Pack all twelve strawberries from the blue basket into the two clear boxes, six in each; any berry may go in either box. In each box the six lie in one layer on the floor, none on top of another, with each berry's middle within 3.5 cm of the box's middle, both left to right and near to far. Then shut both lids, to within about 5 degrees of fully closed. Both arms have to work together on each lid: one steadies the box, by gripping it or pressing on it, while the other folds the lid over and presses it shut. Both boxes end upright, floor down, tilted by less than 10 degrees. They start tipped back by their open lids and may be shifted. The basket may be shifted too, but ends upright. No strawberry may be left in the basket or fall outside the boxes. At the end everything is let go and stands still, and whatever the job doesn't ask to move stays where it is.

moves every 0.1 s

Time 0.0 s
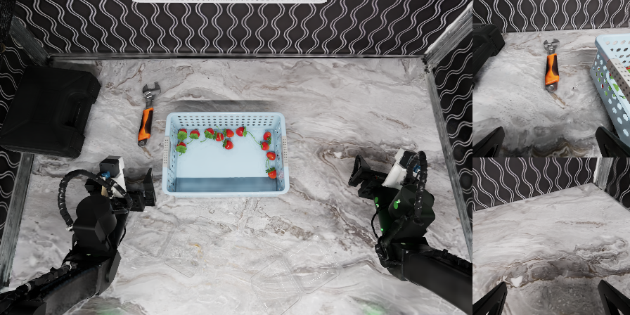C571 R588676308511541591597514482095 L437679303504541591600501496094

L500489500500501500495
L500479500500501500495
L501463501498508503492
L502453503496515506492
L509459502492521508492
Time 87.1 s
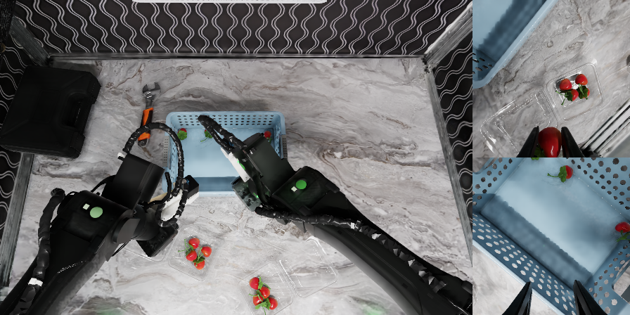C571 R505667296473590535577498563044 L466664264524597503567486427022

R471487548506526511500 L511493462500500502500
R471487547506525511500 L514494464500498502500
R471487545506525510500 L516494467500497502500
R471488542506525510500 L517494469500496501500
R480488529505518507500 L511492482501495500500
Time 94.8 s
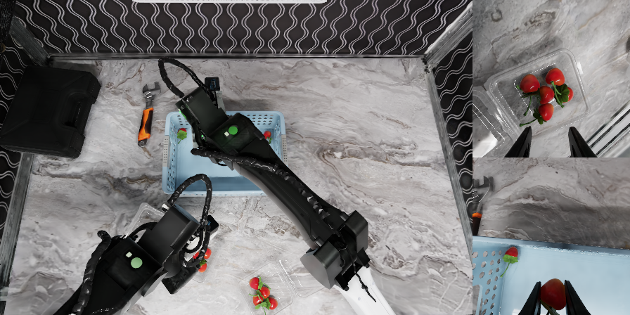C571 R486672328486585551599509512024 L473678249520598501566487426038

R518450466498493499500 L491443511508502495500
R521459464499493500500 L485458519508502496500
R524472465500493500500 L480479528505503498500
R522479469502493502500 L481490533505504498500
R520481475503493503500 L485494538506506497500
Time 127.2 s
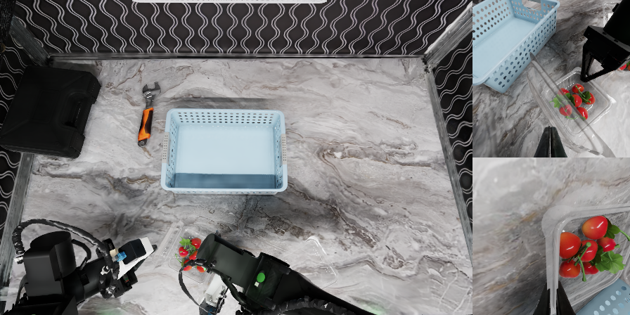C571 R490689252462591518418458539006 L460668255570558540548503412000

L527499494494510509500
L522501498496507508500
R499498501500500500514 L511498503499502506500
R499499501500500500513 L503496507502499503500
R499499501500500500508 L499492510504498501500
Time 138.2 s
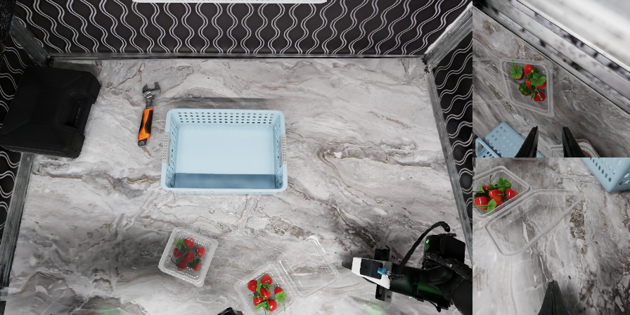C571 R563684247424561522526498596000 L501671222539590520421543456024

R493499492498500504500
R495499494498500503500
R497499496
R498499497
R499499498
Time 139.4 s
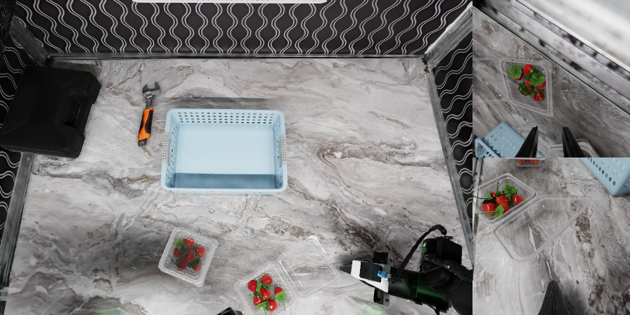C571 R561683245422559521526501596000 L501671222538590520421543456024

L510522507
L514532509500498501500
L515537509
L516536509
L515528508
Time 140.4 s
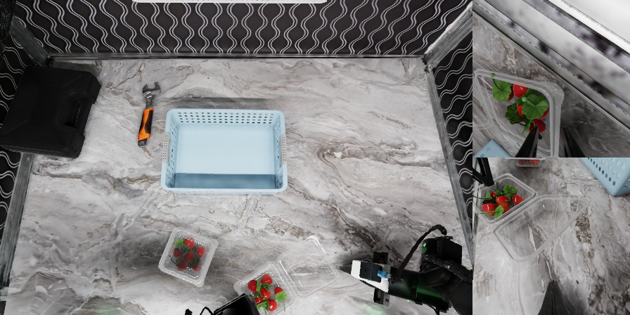C571 R561683245422559521526500596000 L509686226538590521423543454024

L500509501
L498509501
L497509500500501502495
L497509500500501502495
L497508500500501502494
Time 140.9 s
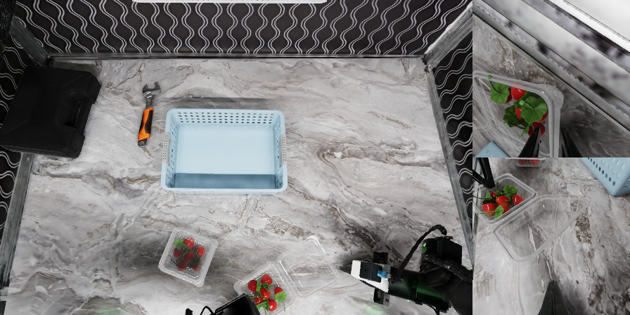C571 R561683245422559521526500596000 L508688226538590521422543454019

L499504500500500501494
L497501506500502500494
L495500511500504500494
L491500516501507500495
L490498517501510499495
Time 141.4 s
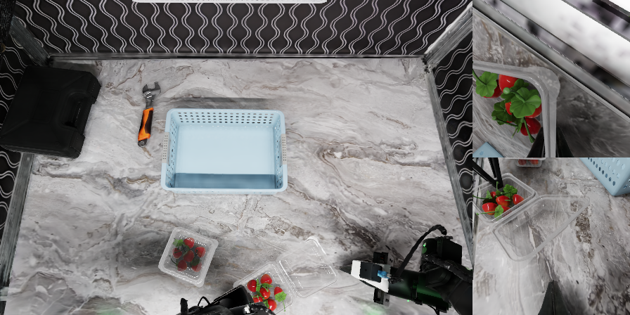C571 R561683245422559521526500596000 L506690231536591520420541456008

R497505500501504500500 L491496517501512499495
R493510499501508500500 L491494517501513499495
R487515499500512500500 L493494514500512499495
R482516502500515501500 L494494511500512498495
R481511510500512502500 L497494504500509498507
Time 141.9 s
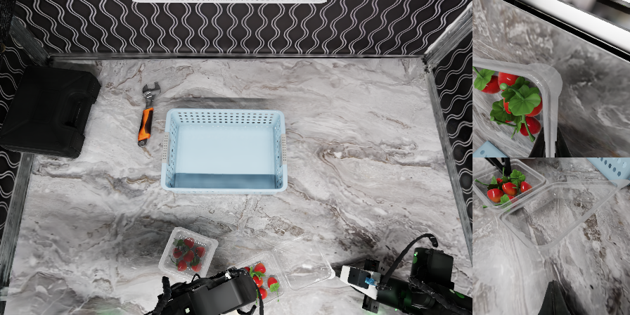C571 R558688243425561527533499594000 L502690238538591516417541463006

R482506517500510503500 L500494498500507498500
R486502521500508503500 L502494495500505498500
R488502519500507502500 L502494496500503498500
R494501515501506501500 L502494497
R499500513502505501500 L502494497
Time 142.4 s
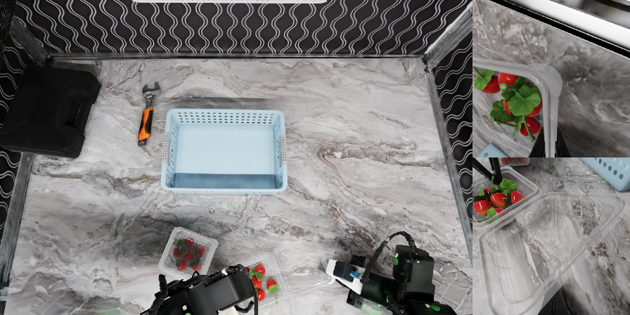C571 R551689246425559531539501592000 L501689238539591514415542468007

R501500509502504500500 L501495498
R501501506 L500497498
R499492504
R496483502
R492470500
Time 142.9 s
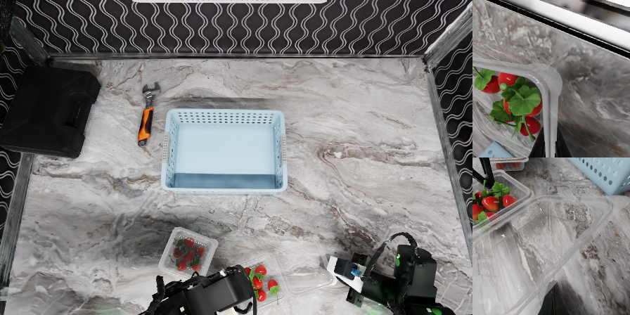C571 R551686247426558534541499591000 L502688238541590514415543468007

R490462500
R484462498496501499500
R479467495493502498500
R474474494492503497500
R473477498493506496500
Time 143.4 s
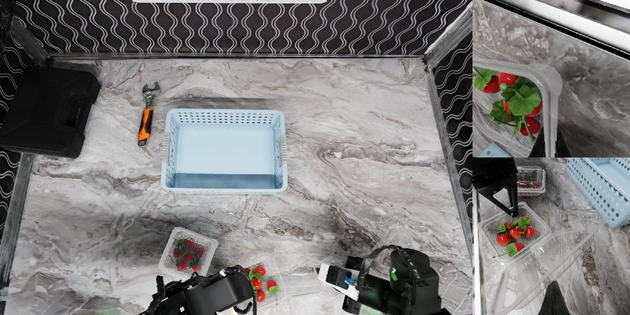C571 R541672244425560529534498594000 L501688238540591514415542468007

R470480503495508496500
R468480507497510496500
R465483511500511497500
R462485515502511498500
R465486517504511500500
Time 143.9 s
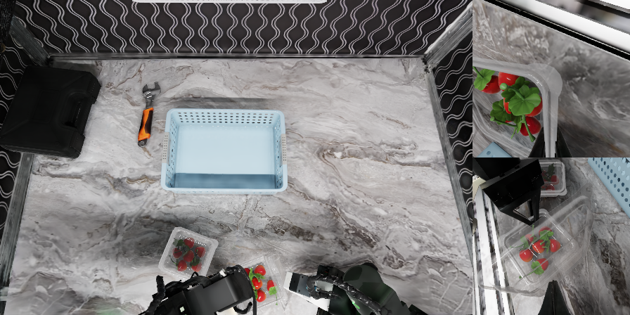C571 R528672238432571521533503594000 L501688238540591514415542468007

R467485518505511502500
R477481519507510505500 L501500501500500500514
R483479519507508506500 L501499501500500500512
R488478517507506507500 L501500501500500500507
R488479514507503507500
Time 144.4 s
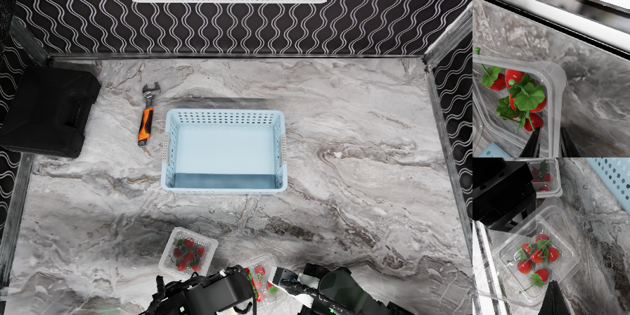C571 R524673240437573526540503591000 L501688238540591514415542468019

R489481512507502507500
R489482511506501506500
R490483509506501506500 L498492499
R492487507504500505500 L494484498
R496494503502500503500 L489478496
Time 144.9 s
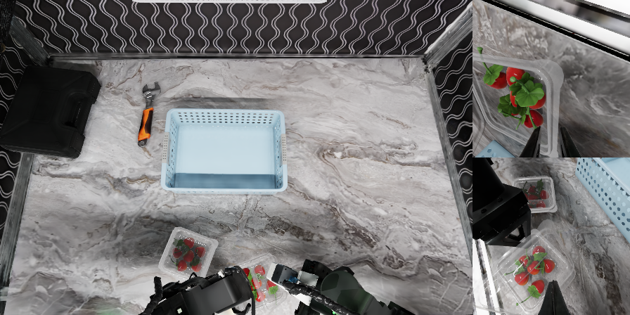C571 R522668243434569530542500591000 L501687238540591514415542468019

L487475495
L482485493500500501495
L477496491499500503495
L480509493501500497494
L482521494503500493495
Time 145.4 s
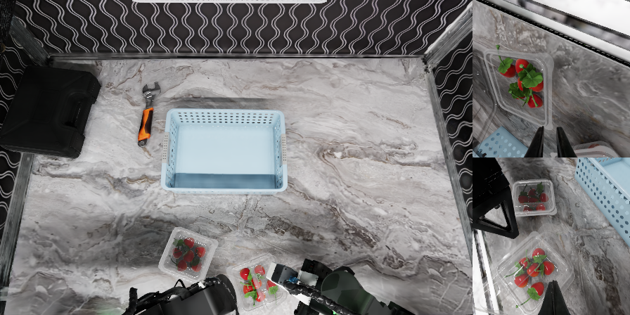C571 R521668243433568531542500591000 L495682235544589516417546469011

L490525498505501487495
L503519503507501482495
R501502499 L516508508507501482495
R500502499 L524500511507501484500
R500502498 L529494513505501488500
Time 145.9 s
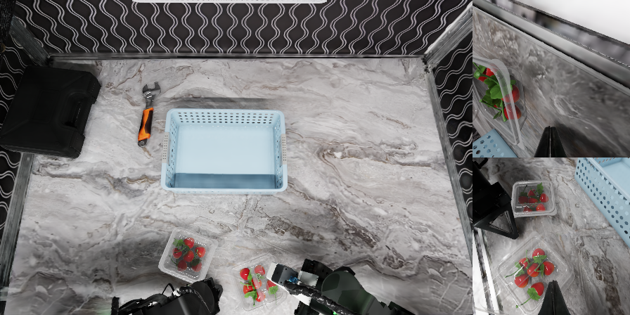C571 R521667243433567531542500591000 L493690234555581519424558471000

R500502498 L526496512504500492500
R493506498499500498500 L522496509502500495500
R486510498 L523493510502500495507
R478516497 L519492509502500496500
R475517500 L513494506501500497500
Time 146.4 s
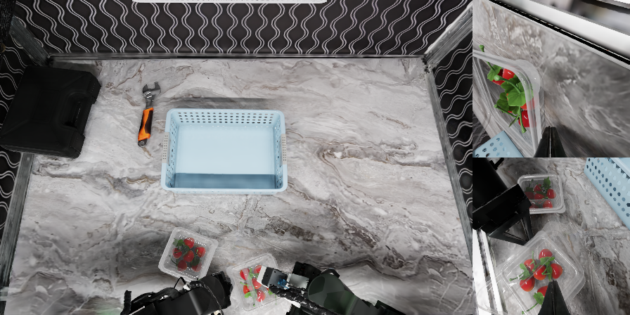C571 R517672241434570527539501592000 L499690237558579521426562472000

R481510503502502501500 L508497503
R484509504503503502500 L506498502
R487510503503503502500 L506498502
R488514500502502501500 L506497502
R492513500 L506497502
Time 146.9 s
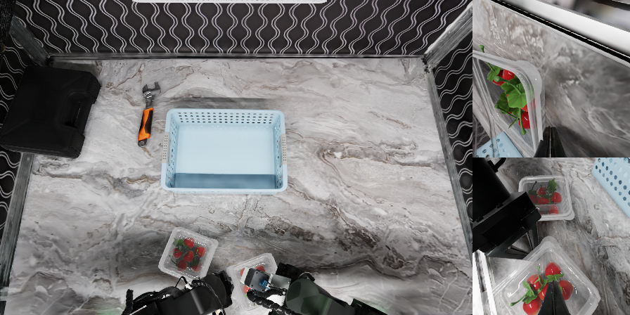C571 R511675241433569528539501592000 L500690238558579520426561472000

R495513500 L506496502
R498514499 L506496502
R499516498 L505496501
R501514498 L503497501
R502513499 L501500499
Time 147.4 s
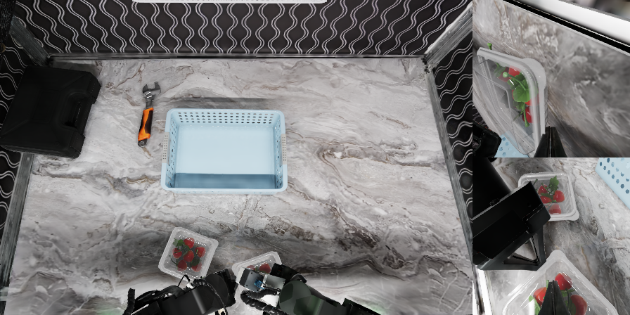C571 R508678241433569528540501592000 L502689239560577521428563473000

R503512500 L499502499
R503512500 L498503499
R504511499 L498503499
R503508500 L499503499
R503506500 L499503499
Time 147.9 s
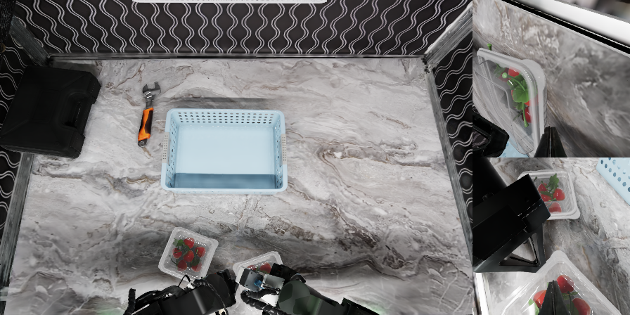C571 R508680241433568528540501592000 L502689238560577521428564473000

R503507500 L499502500
R504507499 L499501500
R504507499
R504506499
R504505499 L498501500
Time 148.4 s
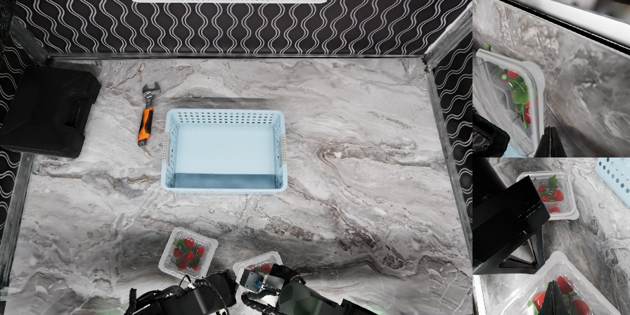C571 R508680241432567530541500591000 L502689238560578521427563473000

R504505499 L498501500
R504506499499501497500
R504505499
R504505499
R504505499
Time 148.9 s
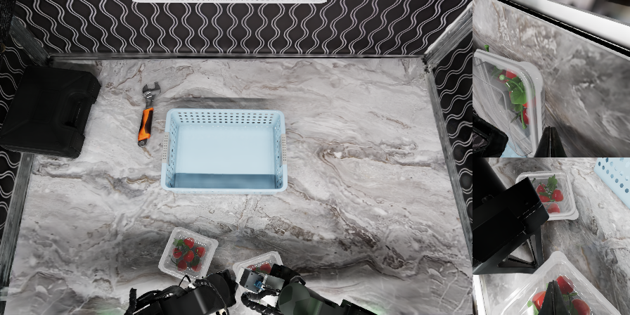C571 R508680241433567530541500591000 L502689238559578521427563473000

R503505499
R503505499
R503505499
R503505499
R504493499 L493498498
R504481499 L486495496
R511460502499500499538 L483483494
R515442506500499501538 L482475493
R513437511502499505524 L482468495
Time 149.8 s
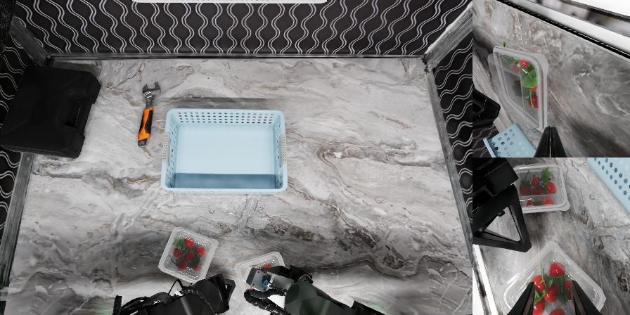C571 R513676241439573530543500590037 L500683237562576522429565474000

R512445511503497506500 L483465497499500503500
R513462506502495504500 L485464499499500503500
R517464506501494504500 L479466501498501504538
R517455510503494506500 L472468504497501505538
R511452510505494509500 L468472506497502505521
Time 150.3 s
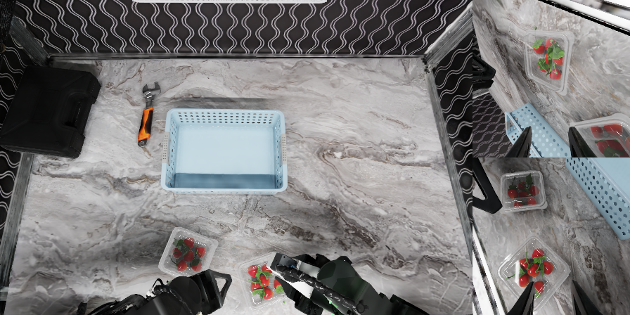C571 R525663247442575531547500588038 L493665240561575525431567472038

R504457506505493509500 L470478503497504505500
R497467501505492508500 L477489498497505504500
R493472501505493508500 L482492496497506504500
R490473503506494509500 L486492497498506502500
R488471505507495510500 L489488499499505501500
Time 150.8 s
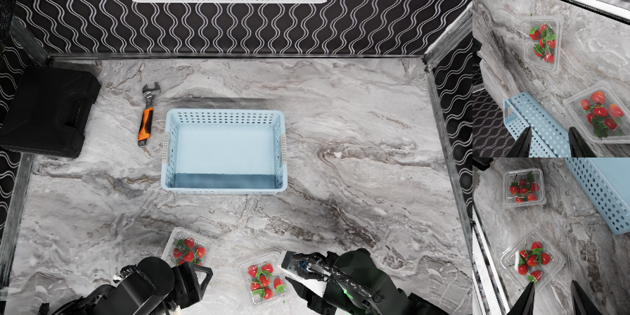C571 R528661246442577527545502590038 L485660243558578524428563471038

R487470506508496511500 L491488499499504500500
R486469507508496511500 L493490498499504499500
R486469508508497511500 L495492498499504499500
R487472508508497510500 L495492499500504499500
R490480507506498508500 L496491499500504499500
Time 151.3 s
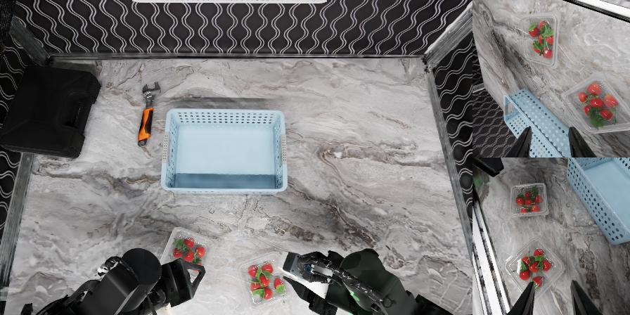C571 R526656246438573528542501591038 L481657243558578522427562471038

R494490504504499505500 L496490500500503499500
R497496503 L497491499500503499500
R499498501 L499493498
L500495498
L501496498
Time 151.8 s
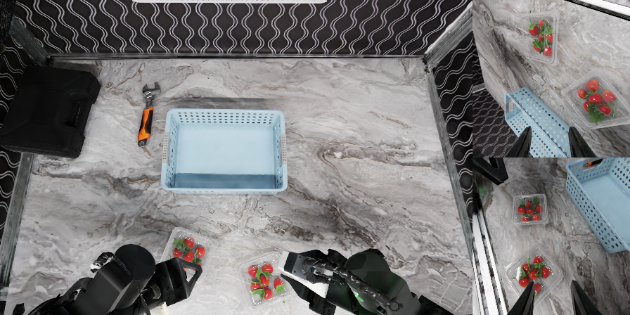C571 R525653248434569530541500591038 L480656244558578522427562472038

R501502500 L501496498
R501502500 L501495499
R501502500 L501496499
R501502500 L501496499
R501502500 L501497499
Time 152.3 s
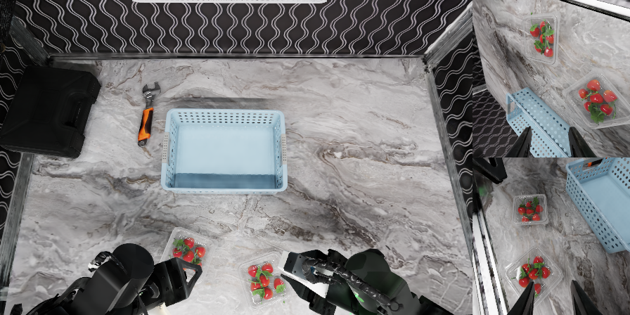C571 R525653248434569530541500591038 L480655244559578521427563473038

R501502500
R501502500
R501502500
R501502500
R501502500
R497511504498497495495
R494519509497493490495
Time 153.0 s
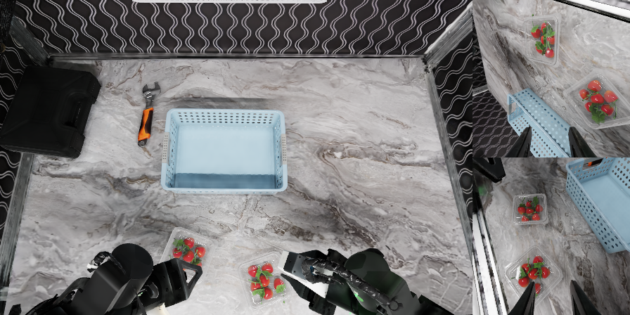C571 R524654248435570529540499591035 L480654244560578521427563473038

R490527515496489485494
R486529518496486483494
R485527517497483483494
R486526516497482484494
R487528516496482483494
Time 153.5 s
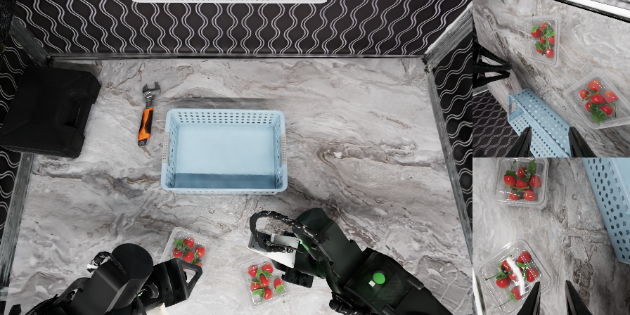C571 R518668256450586514525499597025 L480654244560578521427563473038

R490532515495482481494
R494533510496484483494
R498534505497487485494
R502535498498491490494
R504535496498495494494
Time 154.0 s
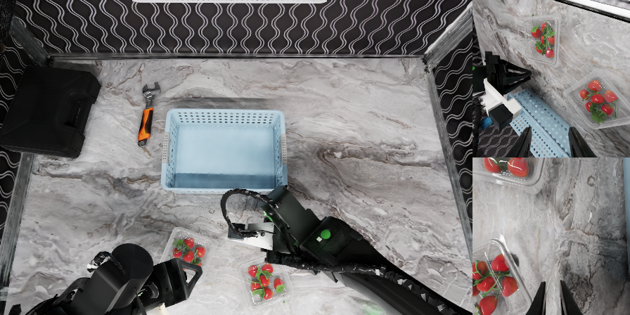C571 R515681261464593504511500599015 L480654244560578521427563473038

R503530492499496497495
R504529488499497498495
R505520485499498498495
R506513483499498498495
R507507483
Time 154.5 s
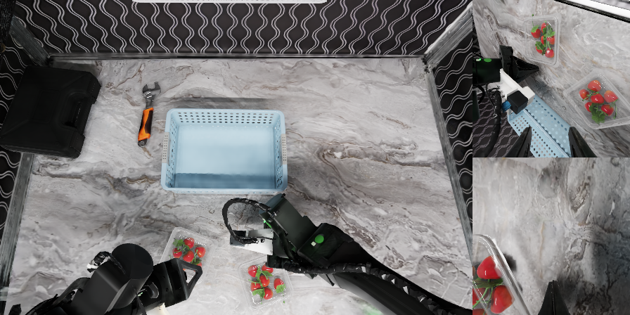C571 R517689259465594503509500600000 L480654244560578521427563473038

R508503483
R506500487
R506500487
R507501487
R508502485
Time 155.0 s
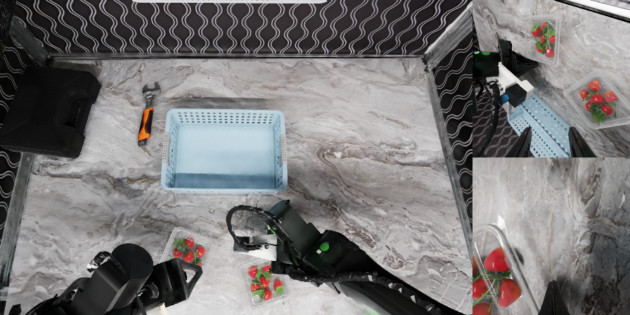C571 R519689256465594504508499600000 L480654244560578521427563473038

R508501485
R508502485
R507502486
R506502488
R504502490
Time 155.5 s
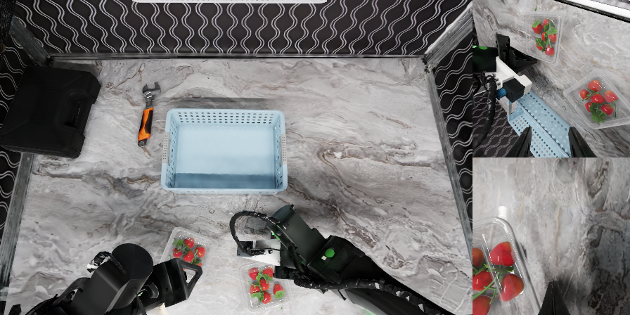C571 R520689254465594504508499600000 L480654244560578521427563473038

R504502491
R504502491
R504502491
R504502492
R503502494
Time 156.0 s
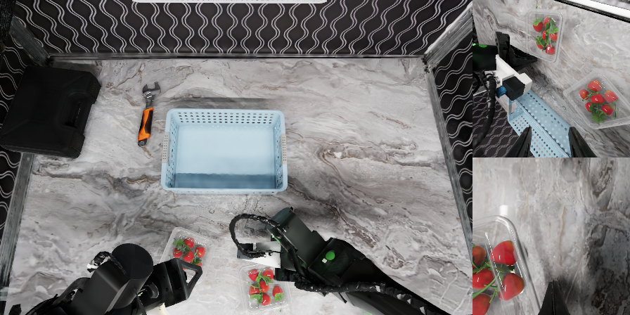C571 R521689253465594503508499600000 L480654244560578521427563473038

R504502496
R503502497
R502501498
hold
hold
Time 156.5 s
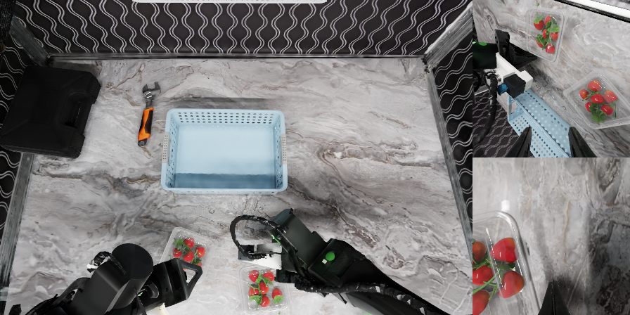C571 R521690252467594502508501600000 L480654244560578521427563473038

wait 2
R501500499
R502500496
R503500494
R503500494
R501500496
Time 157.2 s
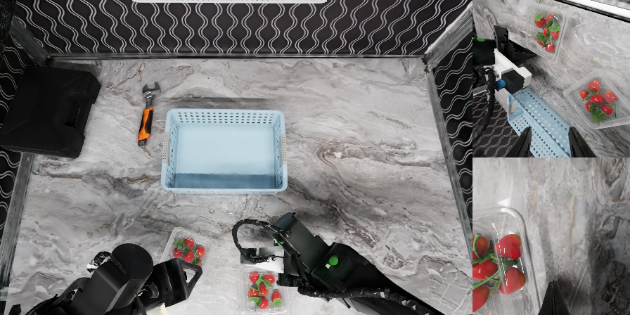C571 R523689250467594502508501600000 L480654244560578521427563473038

hold
R499496507
R498491514
R500473518
R499456520
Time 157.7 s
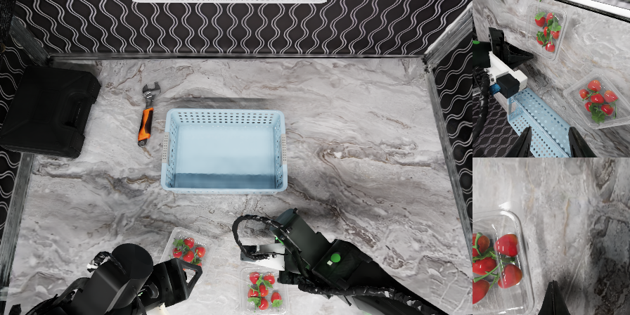C571 R522685252467594502509500600000 L480654244559578521427563473038

R508442517501499501538
R518434511500498500538
R529437507498498499524
R534443503496497499500
R529462498495497498500
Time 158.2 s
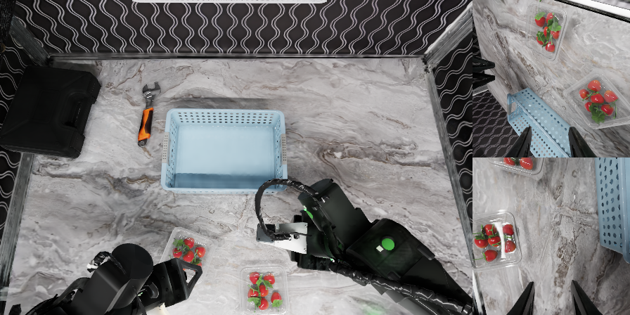C571 R529661261466594508511496599038 L480654244559578521427563473038

R521475494495496498500
R510487492495496499500
R504492495497496500500
R500494499498497502500
R499494502500498502500
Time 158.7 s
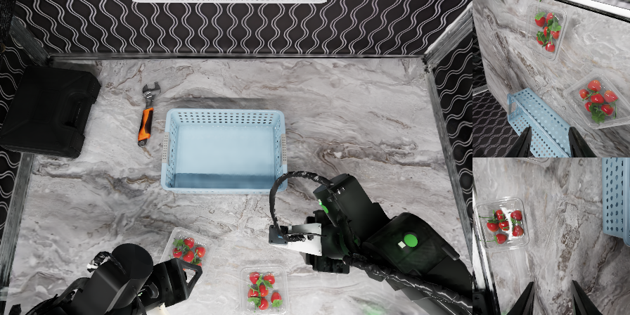C571 R534658258469595502508500600038 L480654244559578521427563473038

R497494503500499503500
R497493504500499503500
R497494504
R498497503
hold
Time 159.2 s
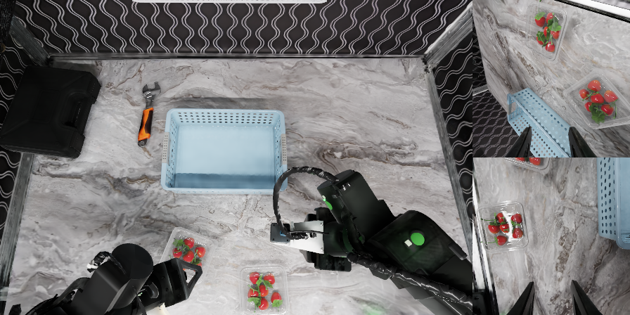C571 R533655259466594503508500600038 L480654244559578521427563473038

R499503499
R500503500
R500502500
hold
hold
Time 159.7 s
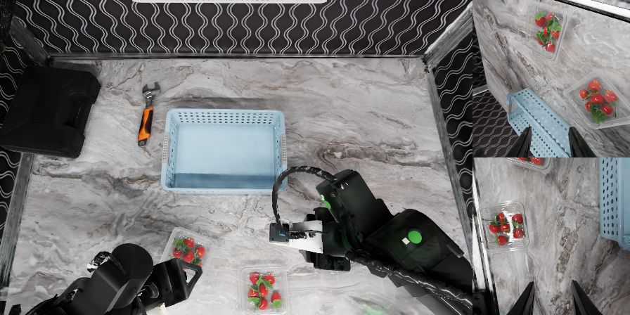C571 R533656259466594502507501600038 L480654244559578521427563473038

hold
hold
hold
hold
hold
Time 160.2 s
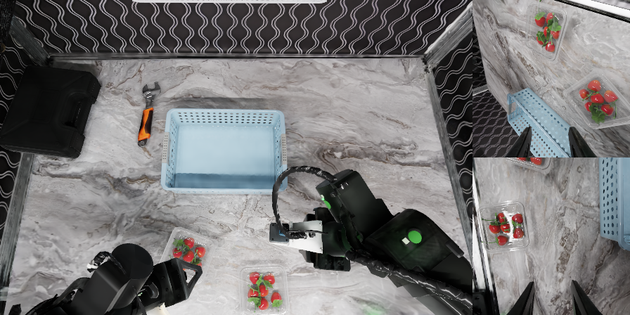C571 R533656259466594502507501600038 L480654244559578521427563473038

hold
hold
hold
hold
hold
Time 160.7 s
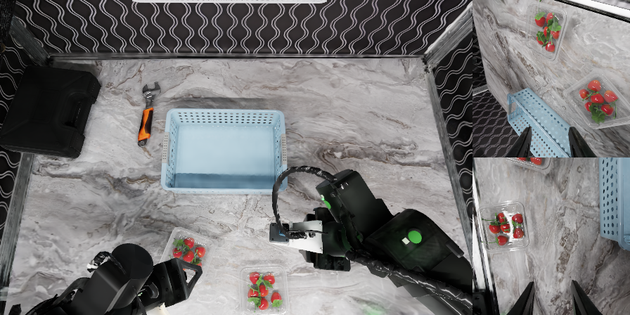C571 R533656259466594502507501600038 L480654244559578521427563473038

done
